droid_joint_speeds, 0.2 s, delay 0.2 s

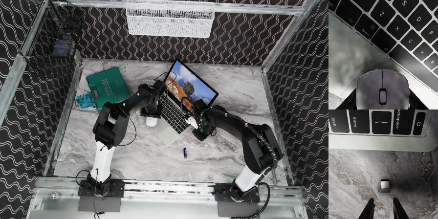R joints 31 102 64 -52 -1 -14, 262 -151 29, -1 2 -100, 70 -71 -2, 27. L joints -30 123 93 -57 0 -23, 365 99 27, 4 -3 -100, -11 -99 2, 57. Camera -110 44 989, 47 -1 -88, 3 -100 2

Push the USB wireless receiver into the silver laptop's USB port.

[0.01, 0.03, -0.03, 0.08, 0.00, 0.02, 0.71, 0.00, 0.00, 0.00, 0.00, 0.00, 0.00, 0.49]
